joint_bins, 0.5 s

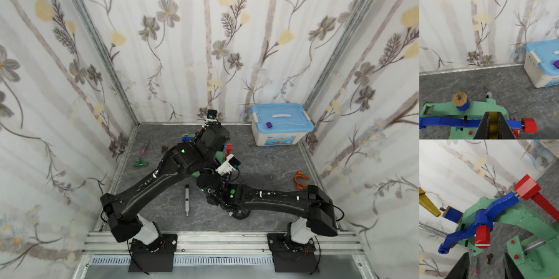R joints 74 95 71 2 70 74, 268 45 284, 99 3 -14, -9 -61 -78, 36. L joints -53 87 100 -45 -40 -22, 323 47 390, 91 -14 -40, -16 -99 0, 10. Camera -126 60 897, 63 0 -78, 0 -100 0

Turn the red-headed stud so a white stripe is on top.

127 129 128 132 127 126 97 128 128 128 128 128 128 0
